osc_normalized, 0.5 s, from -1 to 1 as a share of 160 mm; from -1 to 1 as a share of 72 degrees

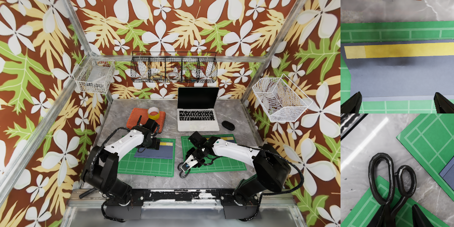R 172 -45 53, -12 43 -90, 74 64 21, 35. L 275 193 68, 20 -1 -98, -8 -100 0, 94. Camera -115 68 878, 63 -1 -78, 0 -100 1

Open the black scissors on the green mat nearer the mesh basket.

[-0.088, 0.180, -0.013, -0.196, -0.094, 0.092, 0.23, 0.000, 0.000, 0.000, 0.000, 0.000, 0.000, -1.00]
